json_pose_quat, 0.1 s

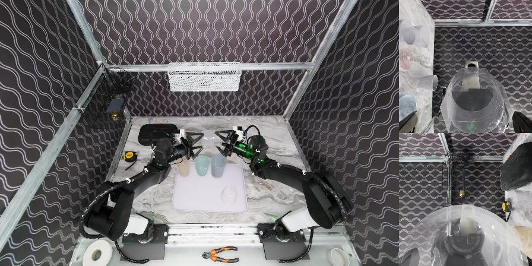R 346 -23 265, 49 87 1, 2 1 -100, 83. L 336 53 257, 49 -87 -2, 3 -1 100, 93. Camera -123 58 881, 63 0 -77, -1 -100 -1
{"right": {"position": [0.346, -0.023, 0.265], "rotation": [0.688, -0.679, 0.176, -0.185], "gripper": 0.083}, "left": {"position": [0.336, 0.053, 0.257], "rotation": [0.677, 0.691, 0.186, 0.170], "gripper": 0.093}}

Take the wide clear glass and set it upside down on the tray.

{"right": {"position": [0.347, -0.023, 0.266], "rotation": [0.688, -0.679, 0.175, -0.186], "gripper": 0.079}, "left": {"position": [0.344, 0.041, 0.267], "rotation": [0.682, 0.685, 0.181, 0.182], "gripper": 0.094}}
